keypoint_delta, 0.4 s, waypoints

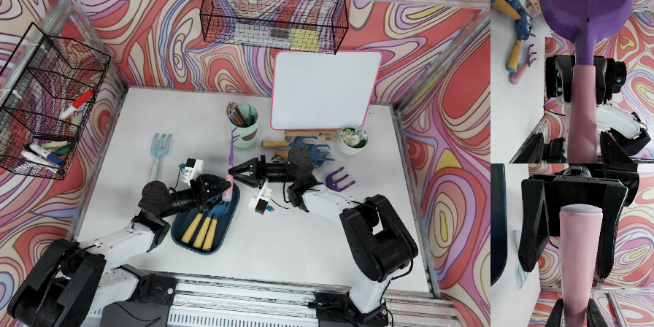R -22 662 280, -100 1 -2, -1 -100 1, 19. L -41 668 237, 95 4 31, 3 -100 5, 50. Camera 857, 2 90 43, 100 -2 0

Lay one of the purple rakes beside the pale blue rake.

R500500500500482501500521500 L510493508498544496501444502
